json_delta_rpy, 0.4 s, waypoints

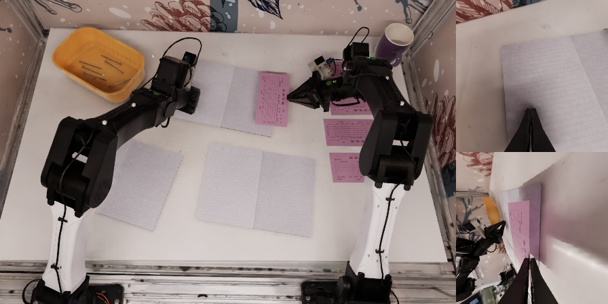R 505 -216 51, 15 80 -58, -16 -56 -81, 1. L 537 68 19, 59 -26 -76, -40 -92 0, 0. Camera -1 -3 854, 39 -4 -92, -2 -100 3

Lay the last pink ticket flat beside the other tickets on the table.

{"right": {"position": {"x": 4.2, "y": 0.5, "z": 10.8}, "rotation": {"roll": 0.8, "pitch": -2.0, "yaw": 0.6}, "grip": 0.00}, "left": {"position": {"x": 10.0, "y": -2.2, "z": 26.0}, "rotation": {"roll": -1.9, "pitch": -3.6, "yaw": 0.8}}}
